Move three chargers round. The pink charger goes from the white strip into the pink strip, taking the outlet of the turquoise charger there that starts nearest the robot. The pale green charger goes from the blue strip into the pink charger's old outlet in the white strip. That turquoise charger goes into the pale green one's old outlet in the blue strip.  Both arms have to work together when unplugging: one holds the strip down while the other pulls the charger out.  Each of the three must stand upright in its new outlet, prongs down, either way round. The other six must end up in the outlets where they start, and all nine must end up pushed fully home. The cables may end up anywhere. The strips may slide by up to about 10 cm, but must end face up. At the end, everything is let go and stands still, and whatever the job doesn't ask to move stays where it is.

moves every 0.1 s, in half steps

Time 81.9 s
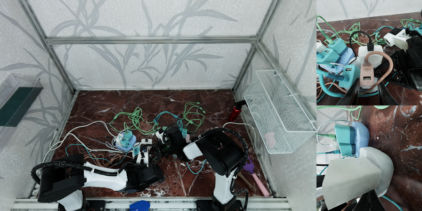C550 R480715348411545504545589504001 L476708342502548588599508493034

R548604464467512463500 L500504497497500500467
R549604465467512463500 L497502497500500500467
R548604464467512463500 L503502495499502496475
R548604464467512463500 L503502495499502496475
R548604464467512463500 L503502495499502496475
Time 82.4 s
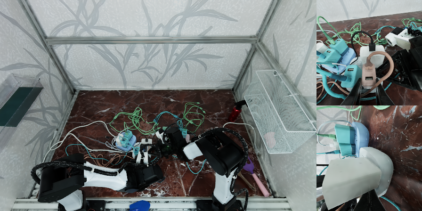C550 R480715348411545505545589504001 L475708342501548588599509494026

R548604464467512463500 L503502495
R548604464467512463500 L503502495
R548604464467512463500 L502502496
R548604464467512463500 L502502496
R548604464467512463500 L503502497
R548604464467512463500 L506480501505498493490
R548604464467512463500 L507458505511496491490
R548604464467512463500 L511436507516492487490
R548604464467512463500 L513416510522490482490
R548604464467512463500 L516396513526488479490
R548604464467512463500 L518376516533486473490
R548604464467512463500 L513374513526488479490
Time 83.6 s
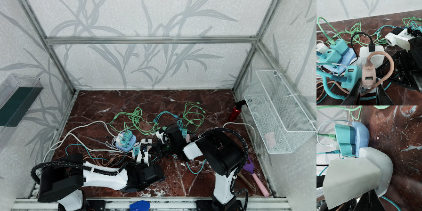C550 R480715348411545504545589504001 L476707342500549587599510494026

R548604464467512463500 L508376509520490481490
R549604465467512463500 L505382506517492483490
R549604465467512463500 L489428496506496501490
R548604464467512463500 L471470487495500517490
R548604464467512463500 L472480484491502520490
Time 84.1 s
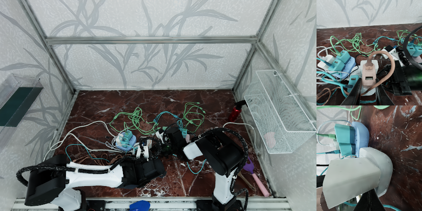C550 R480715348411545504545589504001 L477694343502546589600505495026

R548604464467512463500 L481476487494502512490
R549604465467512463500 L490474490
R549604465467512463500 L492478494
R548604464467512463500 L493478495
R548604464467512463500 L495476494
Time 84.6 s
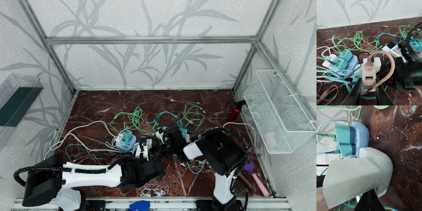C550 R480715348411545504545589504001 L476694342501549587599509494026

R548604464467512463500 L496476495
R549604465467512463500 L497476497
R549604465467512463500 L499482498
R548604464467512463500 L499490498
R548604464467512463500 L497494500
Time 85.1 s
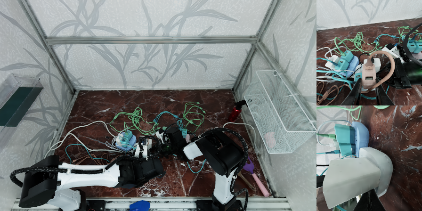C550 R480715348411545504545589504001 L476691341502549587599509493026

R548604464467512463500 L497496503
R549604465467512463500 L497496503
R549604465467512463500 L497496503
R548604464467512463500
R548604464467512463500
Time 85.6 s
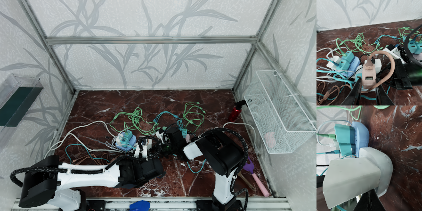C550 R480715348411545504545589504001 L475691342501548588599509494026

R548604464467512463500
R549604465467512463500
R535576474474510472500
R525550483482506481500
R525548483485506481500
R512524490491504489500
R500498497499500498500
R500496500
R518474500504492492500
R536450499509484485500
R538440500512478483500
R544436503515472480500
